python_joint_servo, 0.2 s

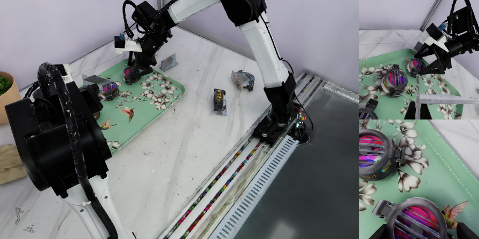R joints 7 125 89 -25 -28 -43, 497 -154 44, 37 51 -78, 84 -55 3, 70. L joints -18 110 49 46 40 -19, 421 51 138, 51 -84 -18, -71 -52 48, 2. Camera -127 331 648, 43 -51 -75, -76 -65 1
right.servo_j([0.115, 2.187, 1.554, -0.429, -0.484, -0.743])
right.gripper.move(0.070)
left.servo_j([-0.309, 1.923, 0.862, 0.799, 0.690, -0.325])
left.gripper.move(0.002)

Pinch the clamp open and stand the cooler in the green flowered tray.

right.gripper.move(0.035)
left.gripper.move(0.000)
